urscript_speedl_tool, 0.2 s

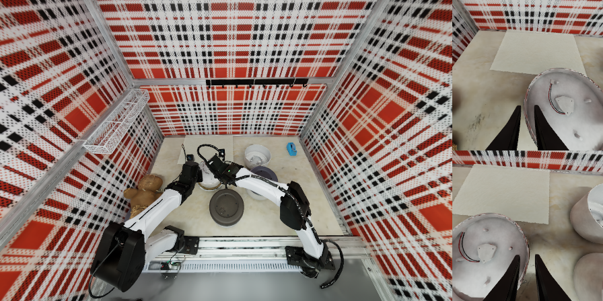R -22 666 419, -6 73 68, 99 -1 10, 24. L -181 667 402, -6 63 77, 100 -1 8, 22. Camera 796, 0 77 64, 100 1 0

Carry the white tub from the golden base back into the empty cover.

speedl(in_tool([0.002, 0.001, 0.000, 0.00, 0.00, 0.00]), a=5) # right
rq_move(190) # right
speedl(in_tool([0.001, -0.002, 0.000, 0.00, 0.00, 0.00]), a=5) # left
rq_move(189) # left
